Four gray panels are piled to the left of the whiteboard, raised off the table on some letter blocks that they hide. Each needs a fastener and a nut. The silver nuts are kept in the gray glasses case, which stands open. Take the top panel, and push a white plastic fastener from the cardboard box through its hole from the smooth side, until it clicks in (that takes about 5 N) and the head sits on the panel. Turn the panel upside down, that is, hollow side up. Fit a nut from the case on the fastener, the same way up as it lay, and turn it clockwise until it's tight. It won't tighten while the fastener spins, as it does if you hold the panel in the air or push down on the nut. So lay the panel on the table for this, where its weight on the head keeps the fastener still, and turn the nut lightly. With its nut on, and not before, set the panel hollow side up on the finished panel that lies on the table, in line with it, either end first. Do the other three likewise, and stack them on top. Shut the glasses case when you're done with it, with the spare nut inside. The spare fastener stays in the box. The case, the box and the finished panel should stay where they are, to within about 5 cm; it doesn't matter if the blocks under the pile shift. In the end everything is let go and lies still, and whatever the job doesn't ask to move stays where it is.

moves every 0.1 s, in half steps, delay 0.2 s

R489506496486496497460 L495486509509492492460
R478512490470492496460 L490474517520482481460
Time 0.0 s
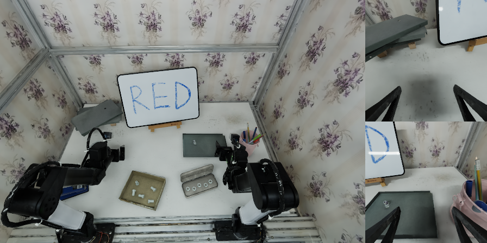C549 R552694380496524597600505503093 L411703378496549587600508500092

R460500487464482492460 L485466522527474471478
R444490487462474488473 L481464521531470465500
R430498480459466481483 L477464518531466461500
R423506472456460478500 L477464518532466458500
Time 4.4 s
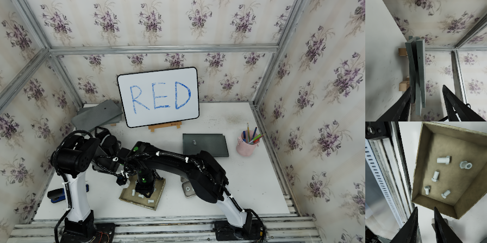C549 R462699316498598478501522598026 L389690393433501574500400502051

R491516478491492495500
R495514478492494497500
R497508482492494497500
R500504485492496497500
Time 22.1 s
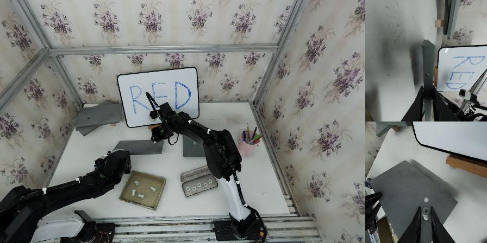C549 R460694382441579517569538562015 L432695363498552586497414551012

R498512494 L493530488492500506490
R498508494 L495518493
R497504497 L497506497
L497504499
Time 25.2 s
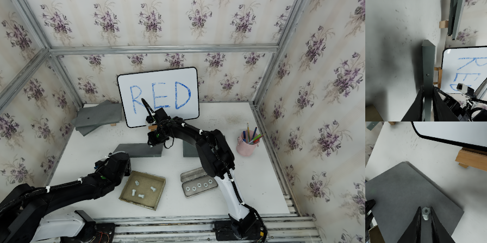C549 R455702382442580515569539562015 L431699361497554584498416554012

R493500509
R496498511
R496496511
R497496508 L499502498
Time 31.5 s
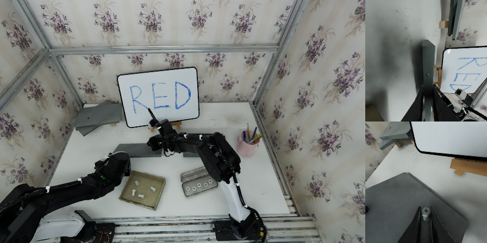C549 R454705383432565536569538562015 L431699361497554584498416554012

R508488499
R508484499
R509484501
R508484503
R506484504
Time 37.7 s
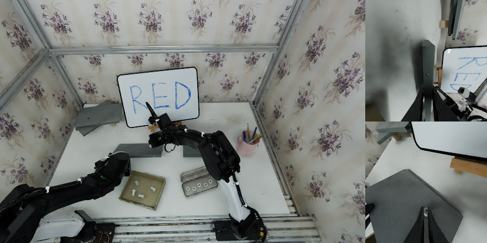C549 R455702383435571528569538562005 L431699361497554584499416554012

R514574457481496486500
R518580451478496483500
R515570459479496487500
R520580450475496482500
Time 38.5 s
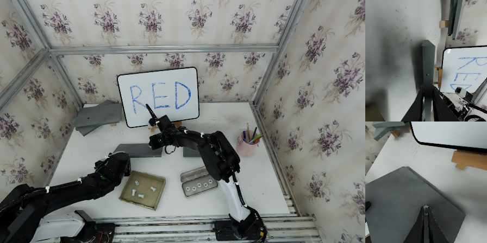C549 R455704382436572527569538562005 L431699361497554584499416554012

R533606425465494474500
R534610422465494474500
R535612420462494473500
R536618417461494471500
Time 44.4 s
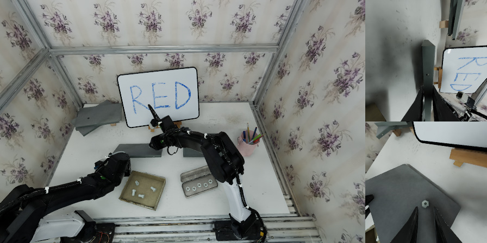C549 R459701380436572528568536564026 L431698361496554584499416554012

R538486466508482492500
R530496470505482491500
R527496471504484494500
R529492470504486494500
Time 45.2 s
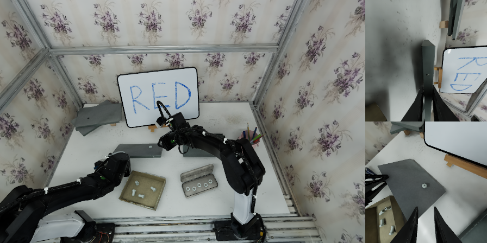C549 R470690374436571529561525575026 L431698360496555584499416555012

R519498479501490497500
R519494479501490497500
R514496483499492498500
R511498485499494498500
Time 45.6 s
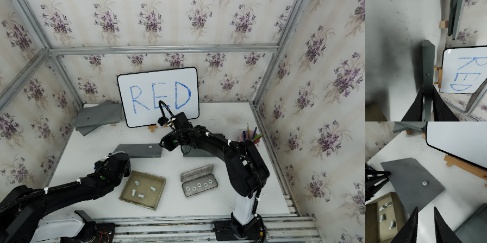C549 R473688372436571529560522577026 L431698360496555584499416555012

R507502486497494499500
R505504487497494499500
R505504487
R506504489
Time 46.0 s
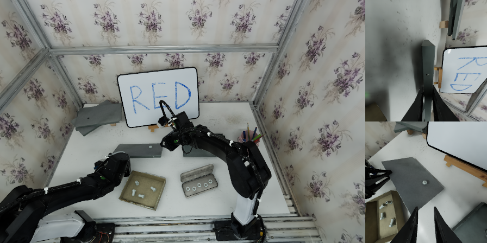C549 R474688372436571529559521578026 L431698360496555584499416555012

R504502489
R503500492
R500500496
hold
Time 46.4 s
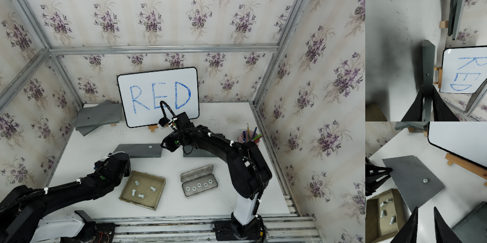C549 R474688371436572527558522579026 L431698360496555584499416555012

hold
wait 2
R531504502494492492500 L497476484495500509490
R560508503488484483500 L493454468489500515490
R560504503488484483500 L490452467490500517490
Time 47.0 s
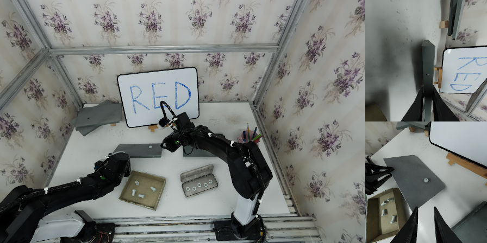C549 R474688370435572526557522579026 L431698360496555584499416555012

R562494508493478483500 L504440483498504516490
R563500504492474482500 L520426500511506515490
R564504503492472482500 L528418510516508513490
R571508513494472481500 L539410514520512511490
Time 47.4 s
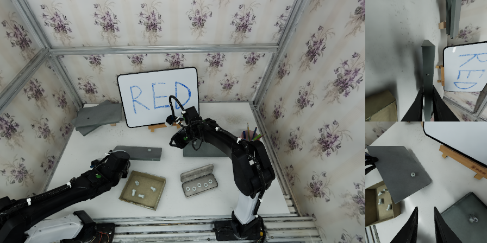C549 R485687373439577521555521581026 L431693356494560580507421560012

R574510514494470481500 L545402518524514509490
R572510515495468483500 L550396520525514509490
R571506519497468484500 L550390520529512507490
R571504519499468483500 L548388521529512507490
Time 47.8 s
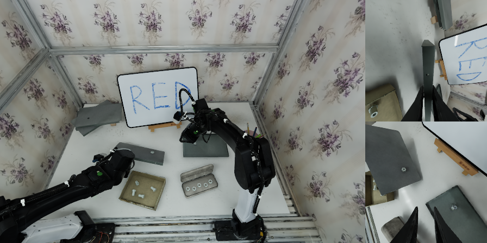C549 R498684377444582515546515587026 L437686354496560580526424559012

R567504519500468485500 L545396518527510508490
R565504524504468485500 L544396516527510508490
R564506532507468486500 L547396513527510508490
R561506537510470487500 L546396511528510505490
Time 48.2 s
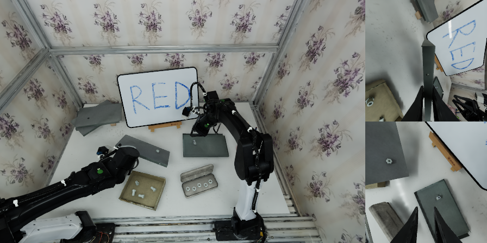C549 R510681383448585513536508593026 L444676354500557582541425552012

R540512522504478489500 L549388507529510503490
R519518505499486492500 L553384506530512500490
R504522494493492494500 L552386504530512498490
R498522494491494495500 L535408511530526535490
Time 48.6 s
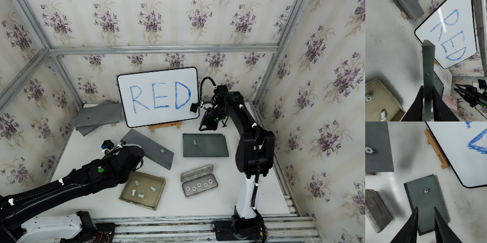C549 R519679389450585514526499596026 L452667352505553585555428542012

R498522496491496495500 L517430514531540572490
R498522496491498495500 L505448517532552604490
R497518499492498497500 L505452517532558621490
R497510499 L508448518535564627490
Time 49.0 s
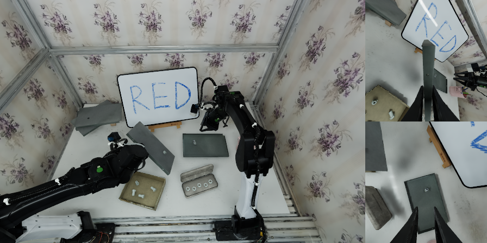C549 R520680389451586512524500597026 L457660350510550586579443524012

L509448520535566628490
L509446520534566631490
L509446520534566631490
L509446520534568631490
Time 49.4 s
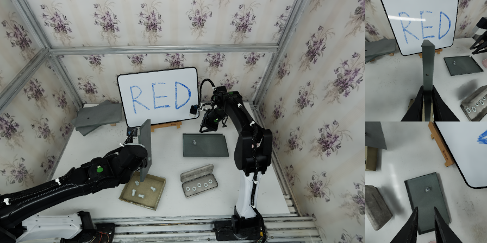C549 R520682389451587510523502597026 L457661350509550586599507486012

L509444520534568631490
L511444519535568633490
L511444519535568633490
L530444524545544585490
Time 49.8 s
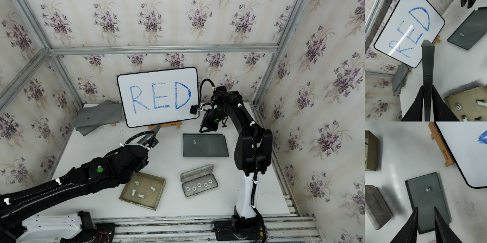C549 R520682389452587509523502597026 L457662350509551586557568454012

L550442531554522535490
L567446530562506493490
L572448526563498469490
L570458516560496461490
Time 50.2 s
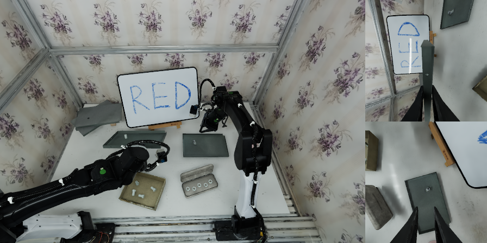C549 R520682389452587509523502597026 L458661351510547588506588453012

L567462508556496459490
L550456505548494460490
L546462500545494459490
L545466494547496458490
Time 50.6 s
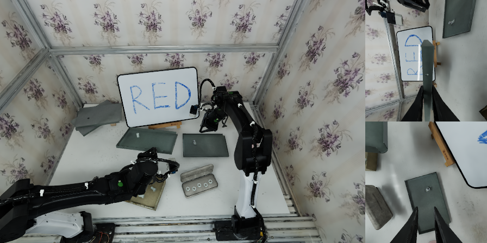C549 R520682389452587509523502597026 L469669351516530594499595469012

L545482487543498464490
L536488482539500468490
L524470485533498466490
L513460490529496466490
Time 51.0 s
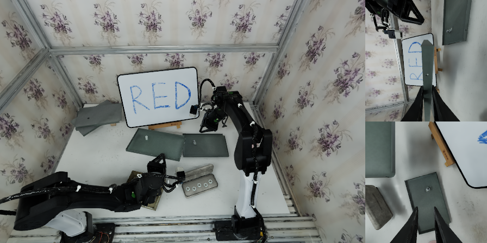C549 R520682389452587509523502597026 L478679348521517596494599484012

L508456492523496468490
L503464492519496472490
L501472493513496475490
L499476494511498476490
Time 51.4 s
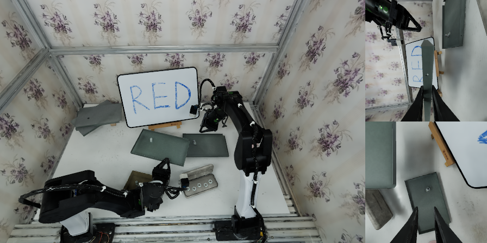C549 R520682389452587509523502597026 L482682346523509597492599493012

L498476494509498476490
L499478494510498478490
L499478494510498478490
L501480493510500478490
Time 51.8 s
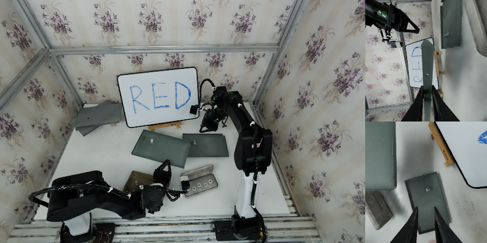C549 R520682389452587509523502597026 L483684346523508597489599495012

L498476496509498475490
L497468497508498473490
L497464499507498471490
L497462497507498471490
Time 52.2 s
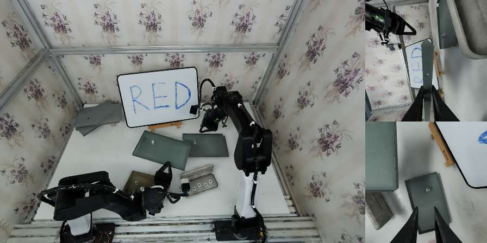C549 R520682389452587509523502597026 L483687345523507597485599496012

L497462497507498471490
L497462497507498471490
L497464499505498472490
L498468501507498475490
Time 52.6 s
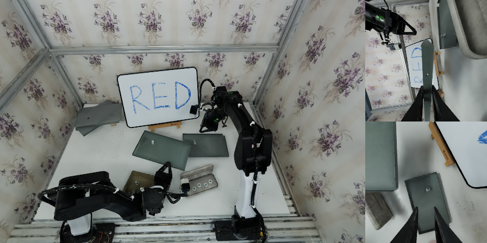C549 R520682389452587509523502597026 L483686345523507597486599497012

L500472500506500478490
L500476500503500481490
L502486499502500488490
L502492499501500493490
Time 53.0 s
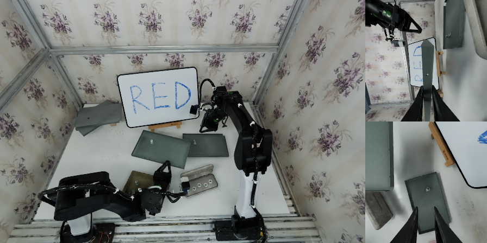C549 R520682389452587509523502597026 L483683345523503597493600498012

L502494499
L503496501
hold
hold
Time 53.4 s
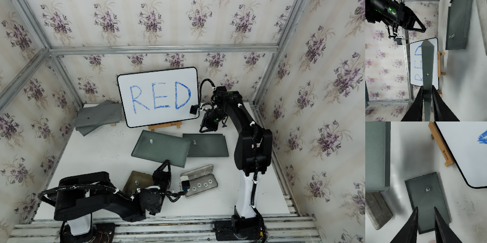C549 R520682389452587509523502597026 L483682345522501597498600499012

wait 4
R472490495499500498500
R443482489498500496500
R434478487498500494500
R429480482495504493500
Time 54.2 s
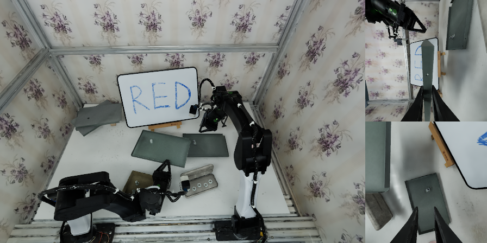C549 R517681389451587510522501598026 L483682345522501597498600499012

R437484481492508492500
R446488482492510492500
R443486479492508492500
R442486477493508494500
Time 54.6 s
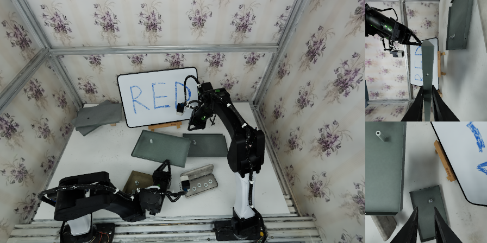C549 R503676387451587510519499598026 L483682345522501597498600499012

R447488479493508494500
R447490479494510496500
R454492483496510495500
R460492487497510497500
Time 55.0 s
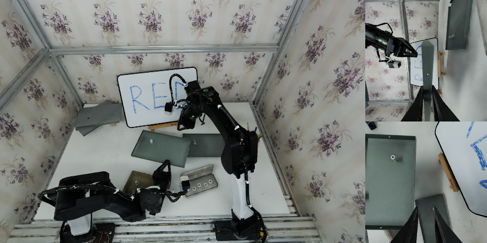C549 R491671384452587510519499598026 L483682345522501597498600499012

R467494490498508496500
R482500494498508496500
R491510493496508495500
R493516494496508495500
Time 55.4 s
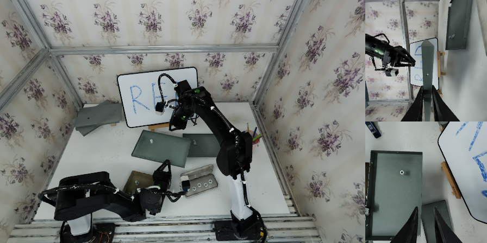C549 R483669381451587511519499598026 L483682345522501597498600499012

R493520494496506495500
R493524494497506497500
R493526494497504497500
R495524493497504497500
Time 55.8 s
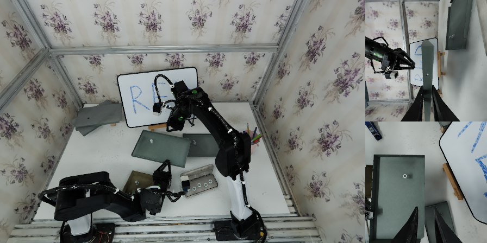C549 R481669379451587510520500598026 L483682345522501597498600499012

R493514494
R497512497
R500508500
R505502502
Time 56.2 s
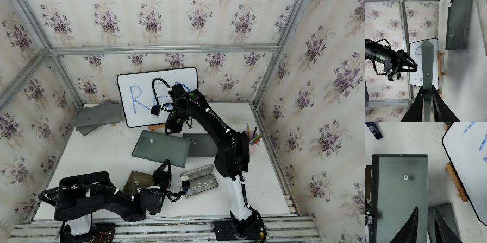C549 R479672378452587509520502598026 L483682345522501597498600499012

R505502502
R505502502
R507502501
R507500501
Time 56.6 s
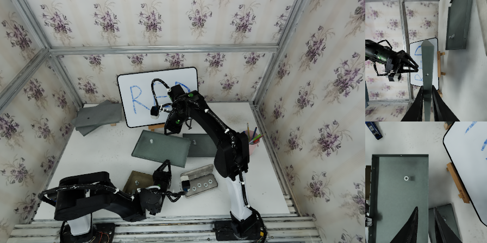C549 R478673378452587508520502598026 L483682345522501597498600499012

R504496500
R503490501
R503488501
R502488499
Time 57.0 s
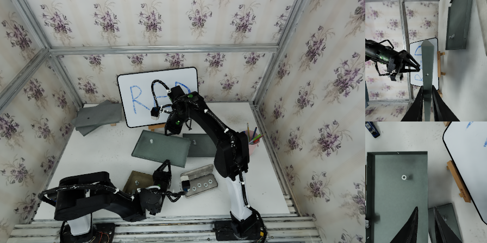C549 R479675378453588508522502598026 L483682345522501597498600499012

R502488499
R502492499
hold
hold
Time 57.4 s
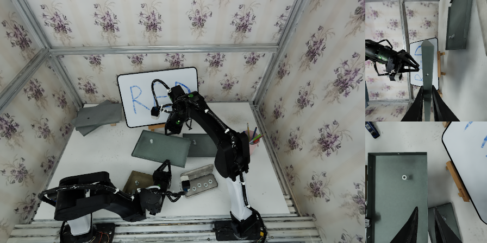C549 R479673378453588510522501598026 L483682345522501597498600499012

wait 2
R489514509505500507500
R477522518507500512500
R476520519508500514500
R479516518506500513500
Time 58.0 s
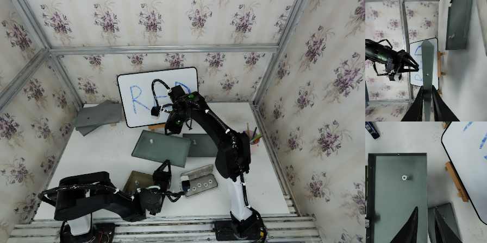C549 R479674378452587510522501597026 L483682345522501597498600499012

R485512511505500511500
R491514504501498508500
R491506499501498506500
R491504499501498506500
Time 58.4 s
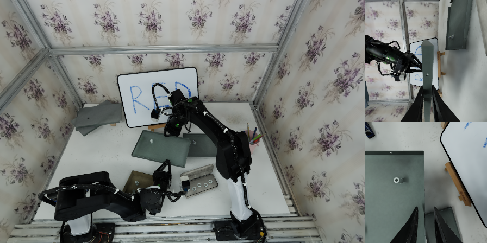C549 R478679380450586512523499597026 L483682345522501597498600499012

R492506497
R495510493497498503500
R497512493
R495508493497498503500
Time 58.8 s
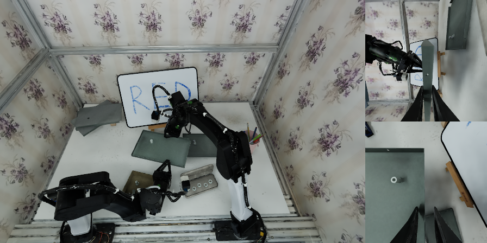C549 R477681380450586513523499597026 L483682345522501597498600499012

R496506495
R495504493
R496504495
R496504495
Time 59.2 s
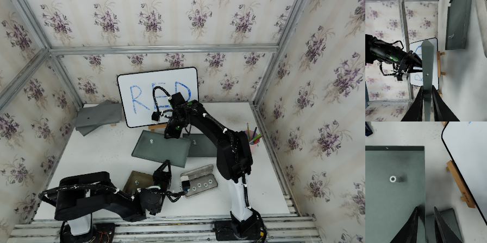C549 R478682380450586512523499597026 L483682345522501597497600499012

R496504495
R496502495
R498502494
R499502498
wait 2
